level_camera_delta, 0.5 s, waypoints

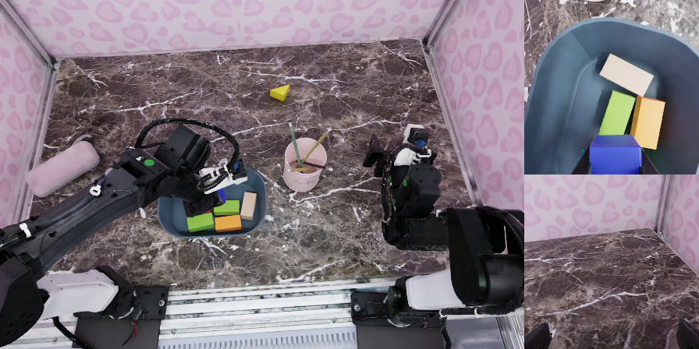R 312 741 407, 7 21 97, 100 5 -8, 94. L -104 750 271, 40 91 12, 31 -1 -95, 30. Camera 851, 0 92 40, 100 0 0

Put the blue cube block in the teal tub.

R500500500 L499498493501500499483
